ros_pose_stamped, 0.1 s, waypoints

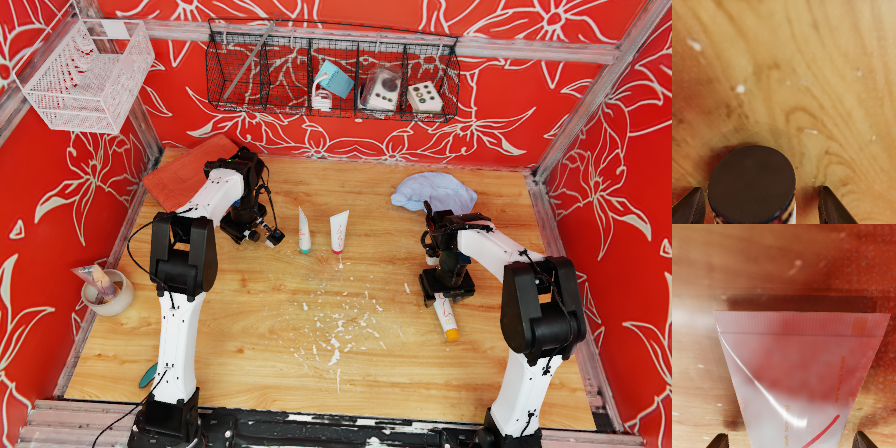R 303 -230 18, -20 -4 -98, 20 -98 0, 66. L 465 265 14, 3 10 -99, -88 47 2, 61. Camera -85 25 883, 56 1 -83, 5 -100 3
right_pose: {position: {x: 0.3035, y: -0.2299, z: 0.0182}, orientation: {x: 0.990, y: 0.098, z: -0.103, w: 0.008}}
right_gripper: {position: 0.0658}
left_pose: {position: {x: 0.4655, y: 0.2653, z: 0.0142}, orientation: {x: -0.512, y: 0.857, z: 0.036, w: 0.039}}
left_gripper: {position: 0.0609}

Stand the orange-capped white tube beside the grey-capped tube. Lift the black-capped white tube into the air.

right_pose: {position: {x: 0.2987, y: -0.2316, z: 0.0039}, orientation: {x: 0.989, y: 0.099, z: -0.111, w: 0.007}}
right_gripper: {position: 0.0662}
left_pose: {position: {x: 0.4682, y: 0.2660, z: 0.0076}, orientation: {x: -0.512, y: 0.856, z: 0.034, w: 0.065}}
left_gripper: {position: 0.0602}
